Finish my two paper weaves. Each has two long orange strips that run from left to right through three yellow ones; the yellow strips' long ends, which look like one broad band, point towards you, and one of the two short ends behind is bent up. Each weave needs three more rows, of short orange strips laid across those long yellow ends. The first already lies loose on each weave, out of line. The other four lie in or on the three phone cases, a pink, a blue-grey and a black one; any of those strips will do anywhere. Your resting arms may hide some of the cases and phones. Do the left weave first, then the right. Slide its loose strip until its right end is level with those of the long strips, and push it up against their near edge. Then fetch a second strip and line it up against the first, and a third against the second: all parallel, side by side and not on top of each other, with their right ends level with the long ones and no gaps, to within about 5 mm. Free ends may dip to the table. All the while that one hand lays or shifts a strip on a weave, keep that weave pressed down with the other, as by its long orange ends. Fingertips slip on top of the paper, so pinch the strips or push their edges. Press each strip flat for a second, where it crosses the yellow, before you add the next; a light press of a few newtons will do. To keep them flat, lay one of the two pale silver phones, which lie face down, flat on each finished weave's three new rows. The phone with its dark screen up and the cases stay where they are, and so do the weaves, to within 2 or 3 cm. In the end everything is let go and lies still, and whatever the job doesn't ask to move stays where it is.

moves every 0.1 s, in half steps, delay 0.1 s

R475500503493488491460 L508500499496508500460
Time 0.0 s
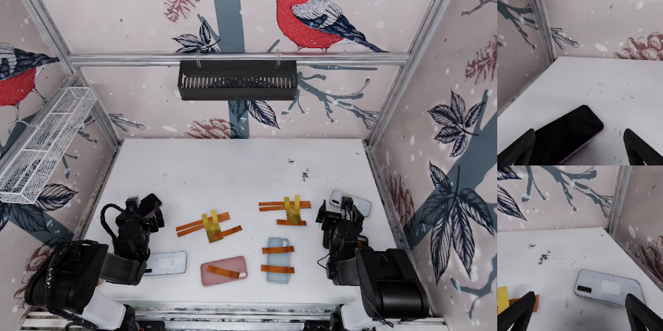C552 R574702366522518596597498478094 L407705367478522595597507521093

R451500506488474484460 L519500496492518501460
R428498509483464478460 L527498495490526501460
R420494512481458473478 L529494493490530503460
R418496514479456471487 L531502494486532502460
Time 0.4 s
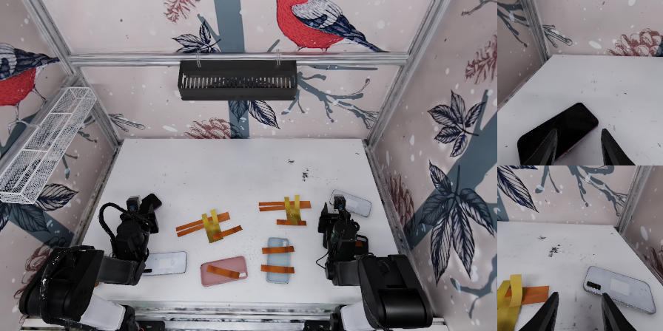C552 R568703366513523597599491489040 L409705367484525596599507514037

R420502512478456469500 L535506492483534504473
R420506510476456469500 L537506492483534504490
R418506508476456469500 L537502494485536504500
R418504508476456469500 L536498498488536503500
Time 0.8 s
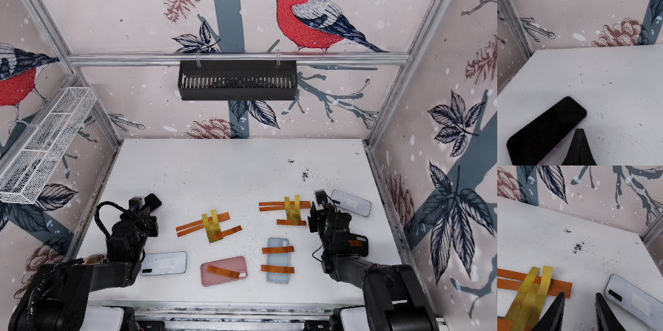C552 R556703368496532595597477512033 L413706365498532595600507499000

R419504506478456469500 L536496498488536503500
R421504504478456469500 L538496499488536503500
R421506502476456469500 L539494497488536503500
R421506502476456469500 L537496494490536503500
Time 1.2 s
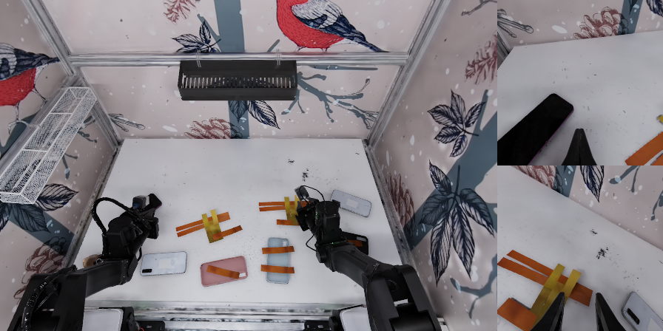C552 R545703370482541589589468533033 L416707364511539592599507486000

R421512500474456469500 L535498494490536503500
R424522497472456468500 L535498494490536503500
R424524493470456468500 L535496494490536503500
R425522491472456468500 L535496494490536503500
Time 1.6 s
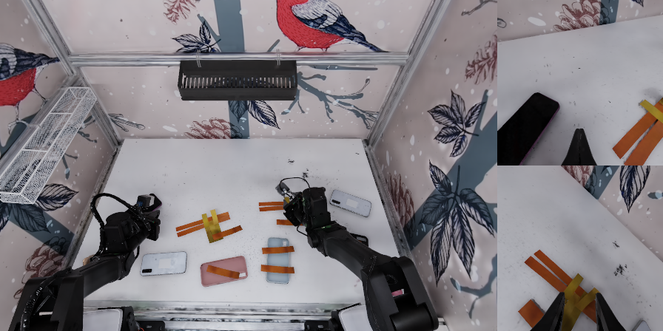C552 R531701372469555578572459557033 L421709363526546585595505469000

R425520489472456468500 L535500492490536503500
R427522487472456468500 L533504492490538501500
R428524483472456468500 L533508490488538501500
R430526479472454468500 L533512490486538500500
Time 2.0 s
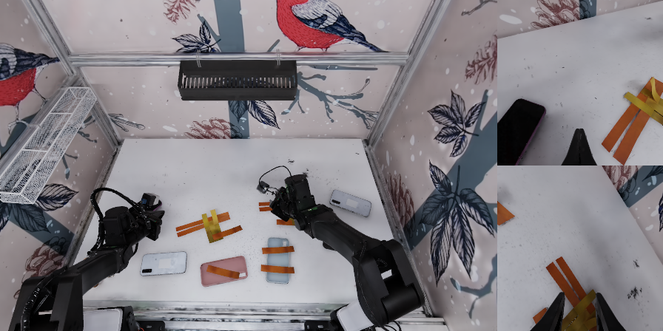C552 R518702373463567564551457575033 L425709362538551577589503454000

R431526473470454468500 L534512488488538501500
R433528470470454466500 L534512488488538501500
R434528464470456466500 L532514486488536501500
R439534456470456466500 L532514486486536500500
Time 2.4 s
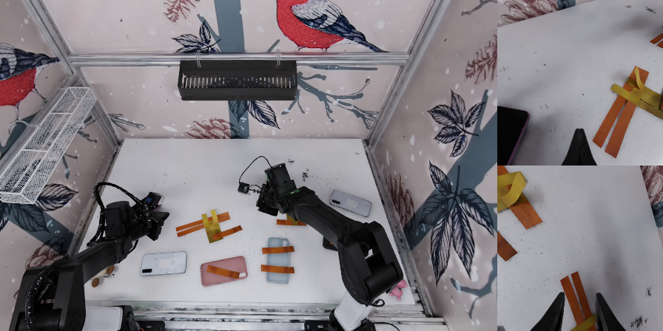C552 R506704373461578548527460587033 L429711362549556567581500441000

R444538451468456466500 L530512486486538498500
R453542442468456466500 L530514486486538498500
R457544436468456466500 L530514482486538498500
R466544429468458466500 L531514480486536498500
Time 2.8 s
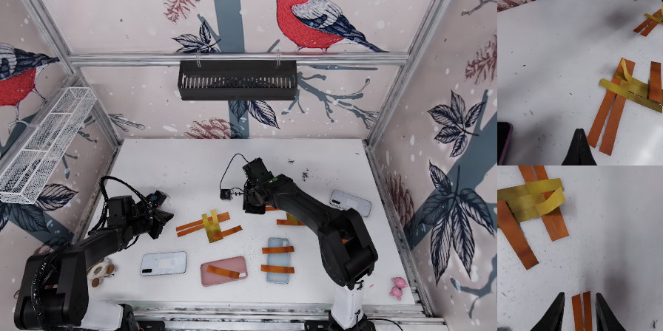C552 R496707370464587534505466594033 L432713361557560556572497431000

R476540433471462470500 L529512479486532496500
R487536438473468473500 L527508479488528497500
R500528452478478479500 L521504480491522495500
R501522460480482481500 L520502482493520495500
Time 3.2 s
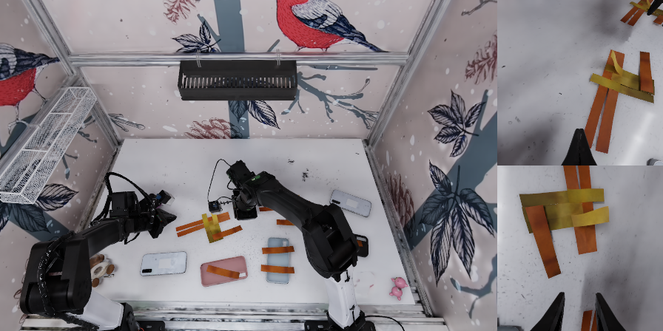C552 R488712363471594517482477596033 L434716360562564545562493422000

R501520462482484484500 L520502484493518495500
R498518464484484484500 L520502486493518495500
R498520464484484484500 L520500486493516493500
R500520464484486484500 L520500486493516493500
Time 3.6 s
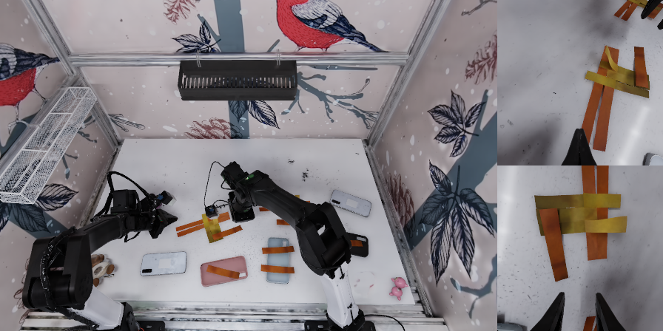C552 R486713360474596512474482595033 L435717360564566540558492419000

R502520468486486484500 L520500486493516493500
R502520466486486484500 L522500487493516493500
R506516470486490486500 L520498486495514493500
R509512475487492488500 L518496486495510493500
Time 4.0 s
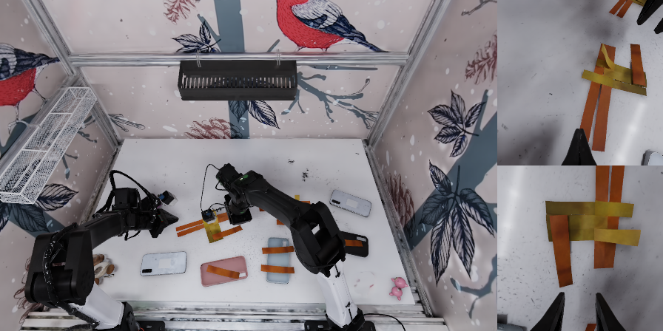C552 R484715358477597508468485594033 L435717359566566536555490417000

R513510479489496491500 L516494488497508494500
R515510480491496491500 L515494490497508494500
R512510481491498491500 L515494490497508494500
R512510481491498491500 L513494494497506494500
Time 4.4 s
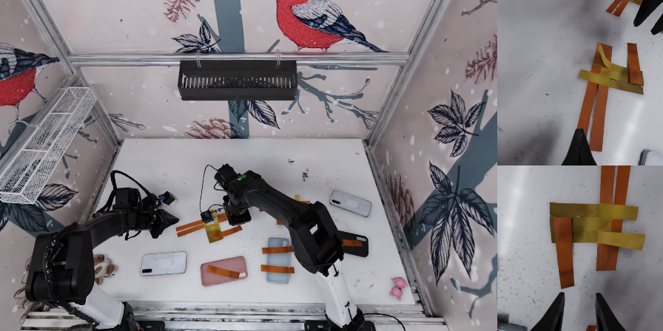C552 R484715357478597506466486593033 L436717359567566534553489416000

R512508483491498491500 L509498495499504496500
R508508487493498493500 L504500497
R505504493
R502502496
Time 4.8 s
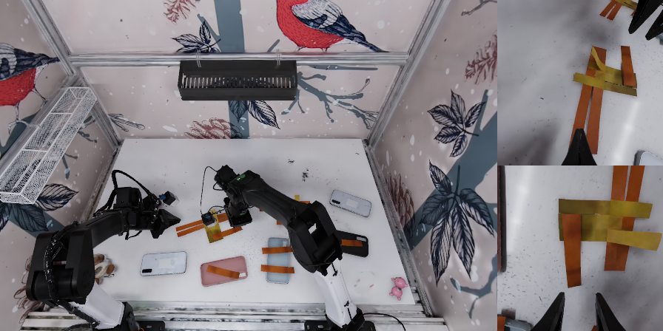C552 R485716355481598503465491593033 L438716358569565532551488415000

hold
hold
hold
R481508494498498502500 L496524501494504501500
R465520486494496499500 L494548503490508503500
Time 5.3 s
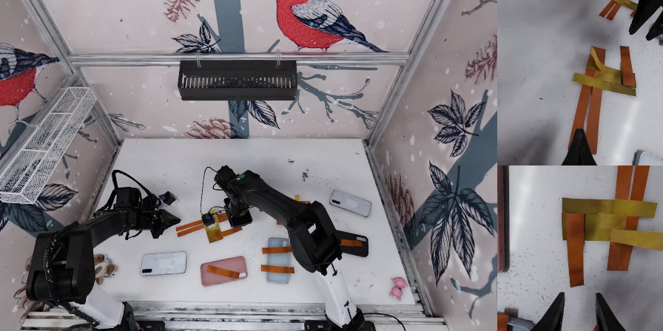C552 R485716355482598502465492593033 L438717358569565531551487415000

R450528480492494501500 L494554503490508503500
R449530476490496501500 L494542499494508503500
R464520479490500501500 L496518500
R481520488490502501500 L494508501500502502500
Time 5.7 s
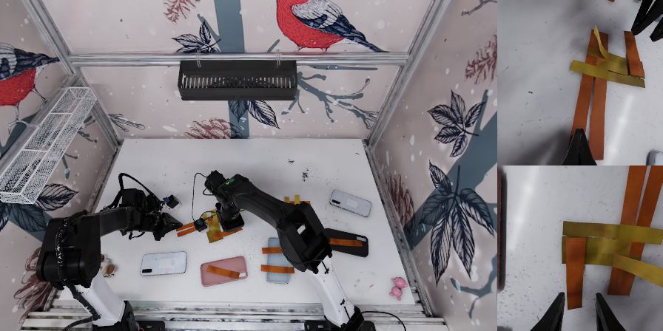C552 R479720353483599499460494592033 L438725358570567524547482414000

R495522493490504499500 L494508499
R501522494492504499500 L492510499498500504500
R503524494492504499500 L493514495495498505500
R500522496492504499500 L491514493493498505500
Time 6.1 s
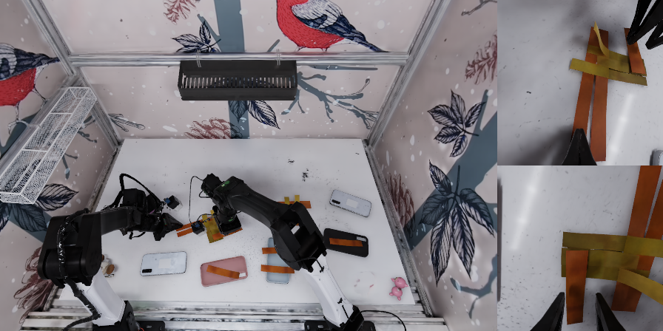C552 R477724352484599497460497591033 L438726358570567523546483413000

R500520496492504499500 L487516492493496507500
R500522496492504499500 L485518490491496507500
R503518494492504499500 L485520490493496509500
R503516494494504499500 L485522490493496509500
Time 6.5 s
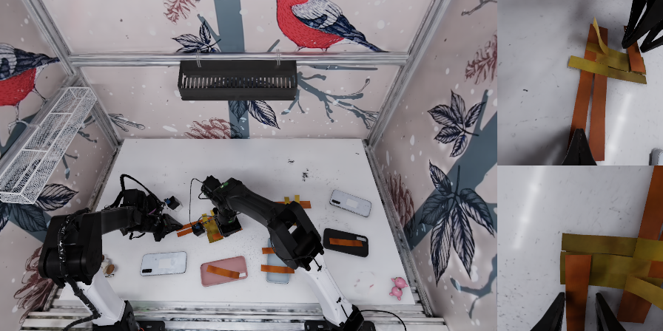C552 R477727352486599494459500591033 L438726357570568522546481413000

R500514496494504501500 L485522488491496511500
R500510496494504501500 L483522490491496511500
R500508496494504501500 L483522490491496511500
R500506496496504501500 L483522490491496511500
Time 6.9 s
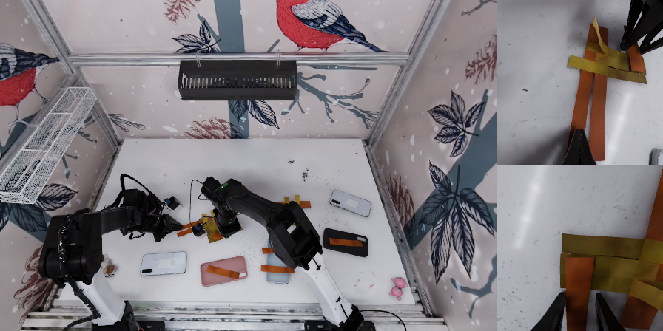C552 R477728351487599494459500591033 L438726357570568522546481413000

R500508496496504501500 L483522490493496511500
R502508496494504501500 L483522490493496511500
R502508496494504501500 L485522490493496511500
R500506496496504501500 L487522488493496509500
R501508494 L489520489493496509500
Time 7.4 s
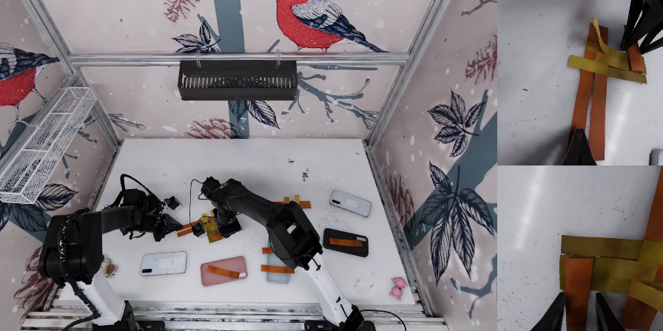C552 R477728351487599493460501592033 L438727357570568522546481413000

R501508494 L489518489493496507500
R502506496 L489518489493496507500
R502506496 L489518489493496507500
R502506496 L489518489493496507500
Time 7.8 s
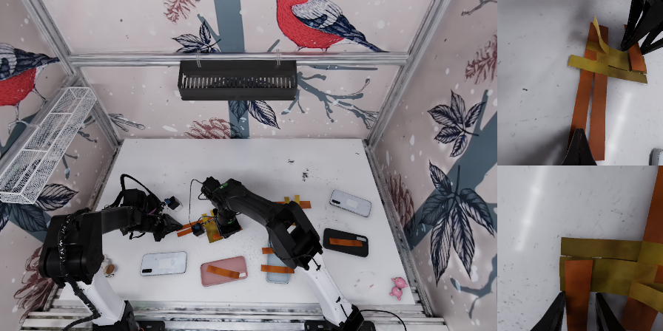C552 R476728351486599493461501592033 L438727357570568522546481413000

R504506497 L489518489493496507500
R504506497 L489518489493496507500
R504506497 L489518489493496507500
R504506497 L489518489493496507500
R504506497 L489518489493496507500
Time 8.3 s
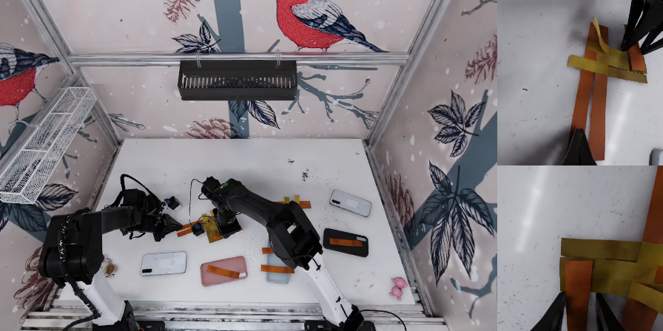C552 R476728351485599492461501592033 L438727357570568522546481413000

R504506497 L489518489493496507500
R504506497498498498477 L489518489493496507500
R504506497498498498477 L489518489493496507500
R507506495499498496488 L489518489493498507500
R507506493497498496495 L489518489493496507500
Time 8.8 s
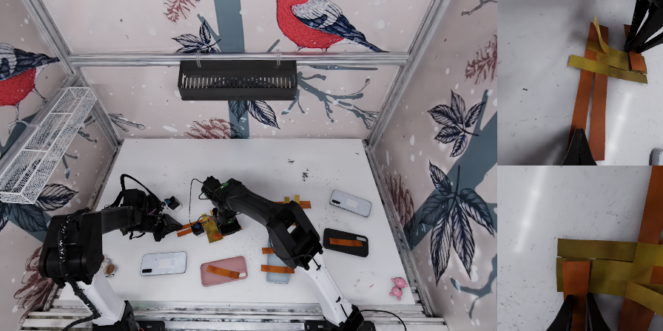C552 R476728352484599493461500592016 L438727357570568522546481413000

R509506493497500496495 L489518489493496507500
R509506495497500496495 L489518489493496507500
R502484498502500500505 L489518489493496507500
R498462504505500505500 L489518489493496507500
R483464510504504502500 L489518489493496507500
R472466519502506502500 L489518489493496507500
R463466526502508502500 L489518489493496507500
R461466525505506505500 L489518489493496507500
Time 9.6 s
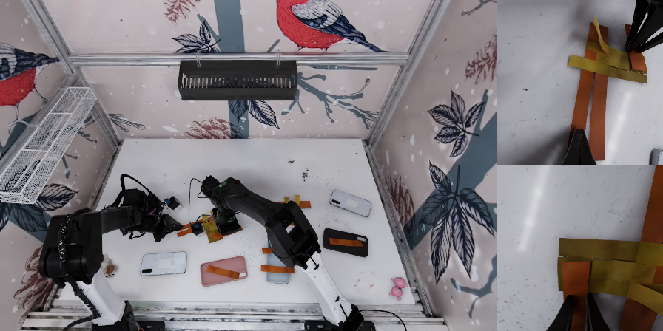C552 R476728351486599491462503592016 L438727357570568522546481413000

R459468523509504507500 L489518489493496507500
R454470527511504509500 L489518489493496507500
R450470530513504512500 L489518489493496507500
R444470531514504514500 L489518489493496507500
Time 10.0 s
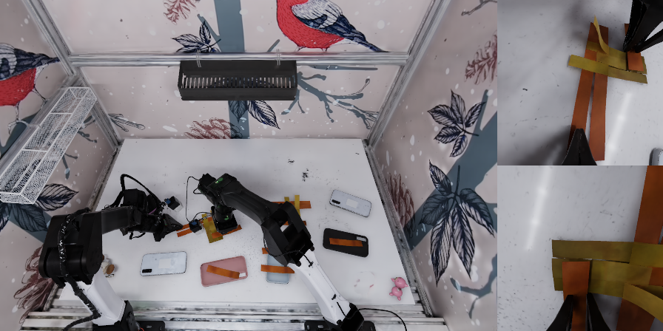C552 R475728352491599487465509593016 L438727357570568522546481413000

R442470533516502514500 L489518489493496507500
R437472537518502516500 L489518489493496507500
R435472538520502519500 L489518489493496507500
R435472538522500521500 L489518489493498507500
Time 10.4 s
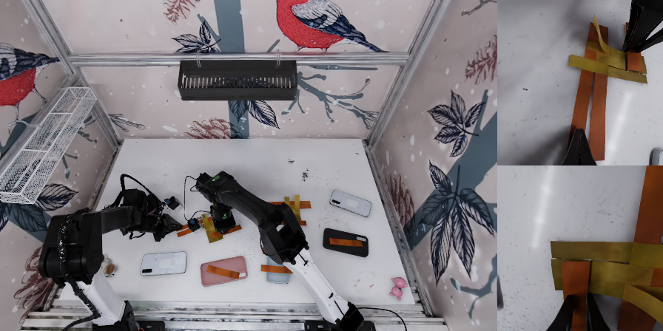C552 R475728352495599484468514594016 L438727357570568522546481413000

R435472536523500523500 L491518489493498507500
R435472536523498525500 L491518489493498507500
R437474537523498525500 L491518489493498507500
R437474537523498525500 L491518489493498507500
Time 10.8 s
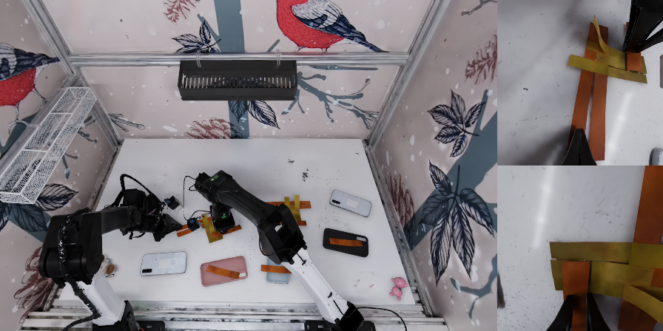C552 R475728352496599484469514594016 L437727357570568522546481413000

R435474536523498525500 L491518489493498507500
R437474537523498525500 L491518489493498507500
R441476535521498525500 L491518489493498507500
R477484519509500511500 L491518489493498507500
R510490513 L491518489493498507500
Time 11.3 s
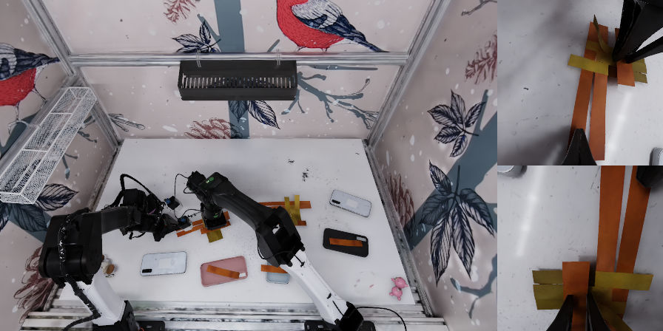C552 R465726355486599493465502594016 L437727357569569522546481413000

R521492511498506498500 L491518489493498507500
R524498505497504496500 L491518489493498507500
R518500498497502496500 L491518489493498507500
R513500492497500496500 L491518489493498507500
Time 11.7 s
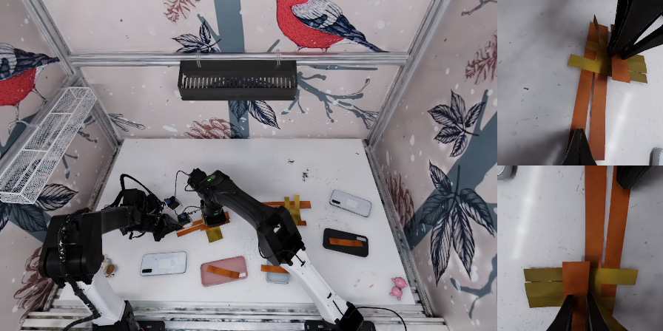C552 R465725358483598495466499594016 L437727357569569522546481413000

R510500487 L491518489493498507500
R507500489 L491518489493498507500
R505496493 L491518489493498507500
R500490498 L491518489493498507500
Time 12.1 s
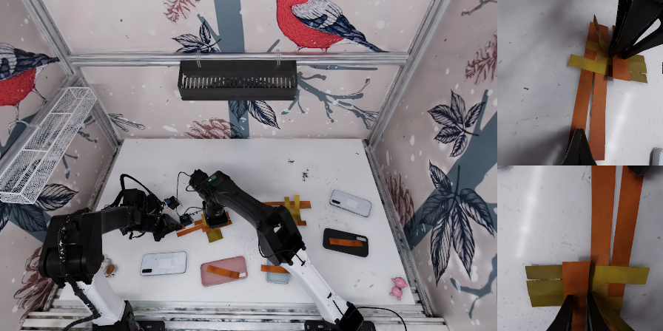C552 R467726357485599493467502594016 L437727357569569522546481413000

R498490500 L491518489493498507500
R500490500 L491518489493498507500
R500490502 L491518489493498507500
R498488502 L491518489493498507500
R496486503 L491518489493498507500
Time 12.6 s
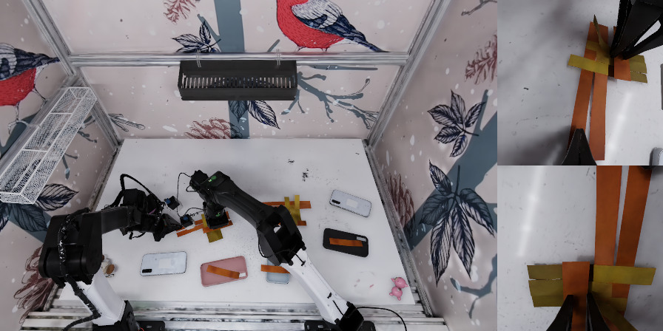C552 R467727357486599492467503594016 L437727357569569522546481413000

R498488504 L491518489493498507500
R498490504 L491518489493498507500
R498494504 L491518489493498507500
L491518489493498507500
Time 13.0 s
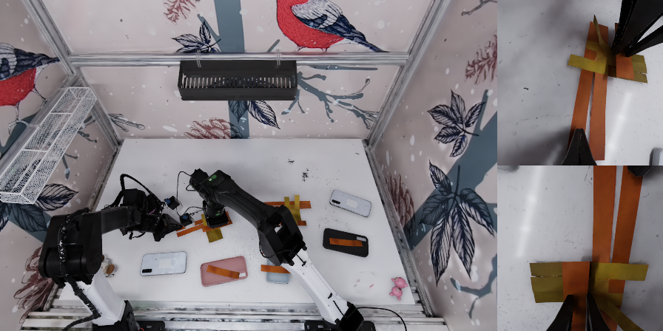C552 R467725357485599493467501594016 L437727357569569522546481413000

L491518489493498507500
L491518489493498507500
R495506505 L491518489493498507500
R491510507 L491518489493498507500
R491514507502498500500 L491518489493498507500
R496522503 L491518489493498507500
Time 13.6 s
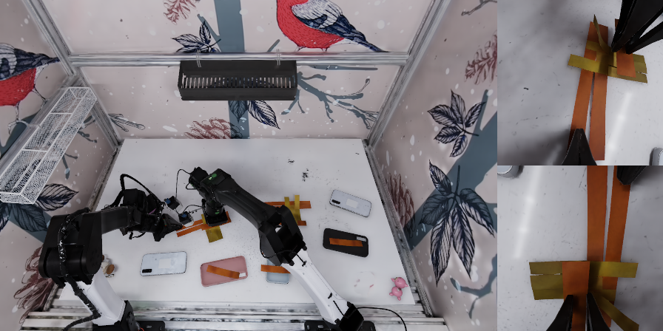C552 R466723358483598495467499594016 L437727357569569522546481413000

R500532498497498496500 L491518489493498507500
R500532498497498496500 L491518489493498507500
R500532498497498496500 L491518489493498507500
R500532498497498496500 L491518489493498507500
R500532498 L491518489493498507500
R502528498 L491518489493498507500
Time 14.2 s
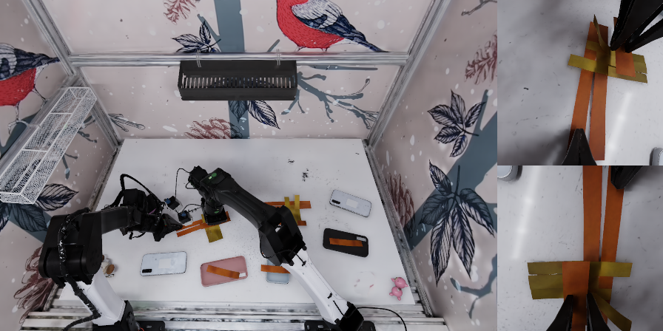C552 R465723358483598495467499594016 L437727357569569522546481413000

R500518498 L491518489493498507500
R500506500 L491518489493498507500
L491518489493498507500
L491518489493498507500
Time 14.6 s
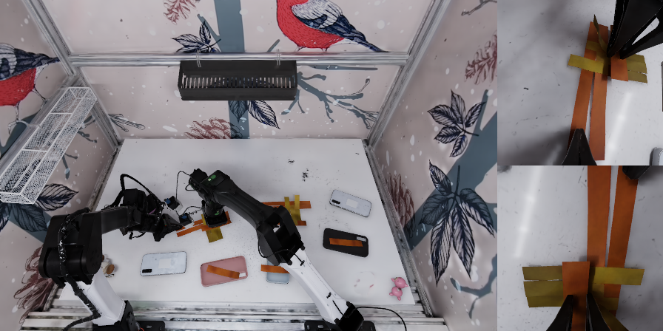C552 R466726358484599494466500594016 L437727357569569522546481413000

L491518489493498507500
L491518489493498507500
L491518489493498507500
L491518489493498507500
L491518489493498507500
R500500498500500500514 L491518489493498507500
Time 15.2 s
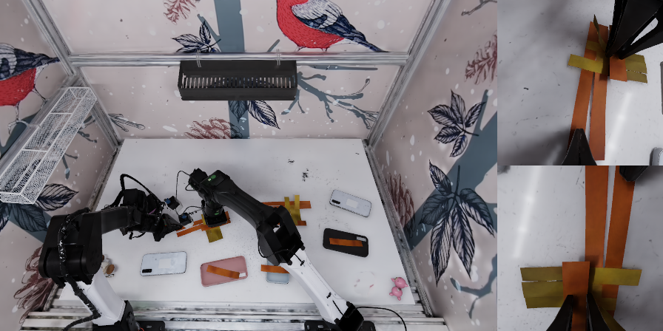C552 R465726358484599494466500594016 L437727357569569522546481413000

R500500500500500500508 L491518489493498507500
L491518489493498507500
R498496502 L491518489493498507500
R498496502 L491518489493498507500
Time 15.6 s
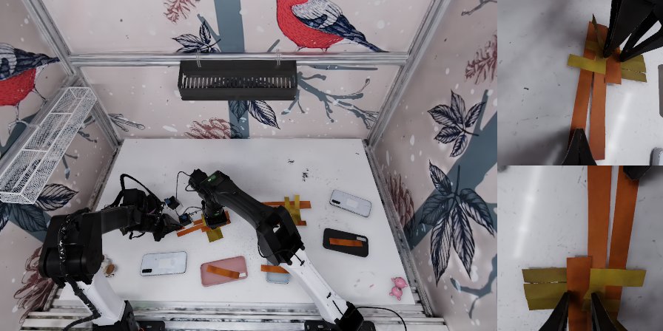C552 R466726358484599494466500594024 L437727357569569522546481413000

R498496502 L491518489493498507500
R498496502 L491518489493498507500
R500496502 L491518489493498507500
R498496502 L491518489493498507500
R498496502 L491518489493498507500
R498496502 L491518489493498507500
R498496502 L491518489493498507500
L491518489493498505500
L491518489493498507500
L491518489493498507500
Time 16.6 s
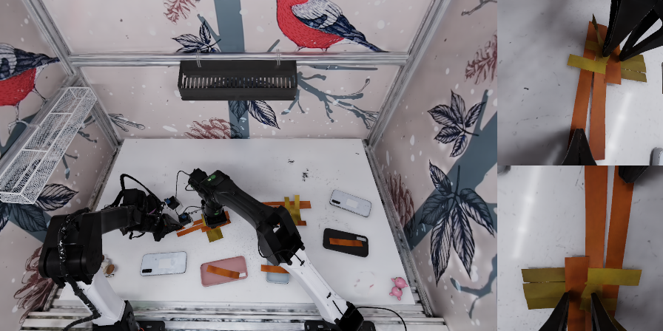C552 R465726358483598495466499594024 L437727357569569522546481413000

L491518489493498507500
L491518489493498507500
L491518489493498505500
R502502498500500500476 L491518489493498507500
R500500500500500500476 L491518489493498507500
R502508498498500498492 L492518487493498507500
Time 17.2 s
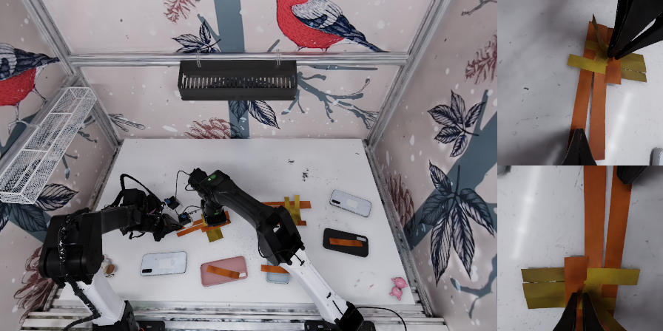C552 R465726358483598495466499594004 L437727357569569522546481413000

R502514498 L491518489493498507500
R502514498 L491518489493498507500
R502520496 L491518489493498507500
R504526497497500496500 L491518489493498507500
R505532495495500495500 L491518489493498505500
R505534495495500495500 L491518489493498507500
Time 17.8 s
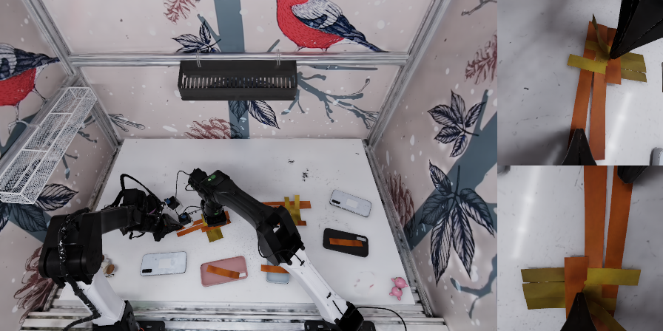C552 R465726358484599495466499594000 L437727357569569522546481413000

R504528497495500495500 L491518489493498507500
R504524497 L491518489493498507500
R504524497 L491518489493498507500
R504524497 L492518487493498507500
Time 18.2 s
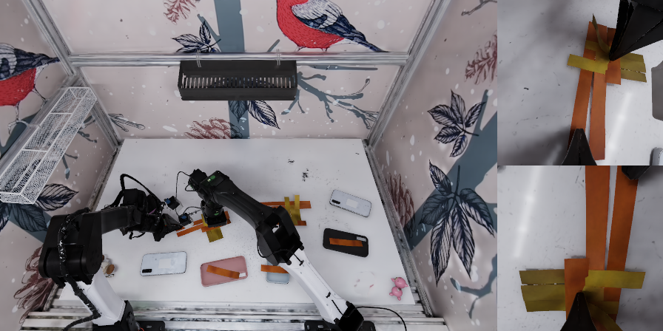C552 R465727358484599494466500594000 L437727357569569522546481413000

R504524497 L491518489493498507500
R504524497 L491518489493498505500
R502524496 L491518489493498505500
R502522496 L491518489493498507500
R504522497 L491518489493498507500
R502520496 L493518489493498505500
R502520496 L491518489493498505500
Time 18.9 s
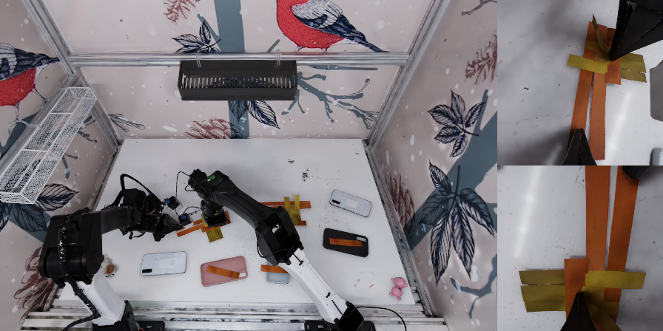C552 R465727358485599494466501594000 L437727357569569522546481413000

R502520496 L491518489493498505500
R502520496 L491518489493498507500
R502520496 L491518489493498507500
R502520496 L491518489493498505500
R502520496 L491518489493498505500
R502520496 L491518489493498507500
R502520496 L491518489493498507500
R502520496 L491518489493498505500
R502520496 L491518489493498505500
R502520496 L491518489493498507500
R500500500500500500500 L491518489493498507500
R498480502504500502500 L491518489493498505500
R498460502505502505500 L491518489493498505500
R500442500507502507500 L491518489493498507500
R511426477507516507500 L491518489493498507500
R524410453505530505500 L491518489493498505500
R531402431506538503500 L491518489493498505500
R516394431513542508500 L494518487493498505500
R504400454517538512500 L493518489493498505500
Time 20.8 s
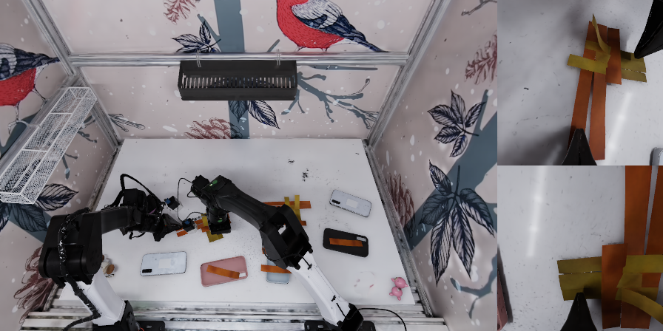C552 R471725350489599491474506596000 L437727357569569522546481413000

R504410454516538514500 L491518489493498505500
R510422453516540514500 L491518489493498505500
R516432450514538514500 L491518489493498505500
R513436445516538516500 L493518489493498505500
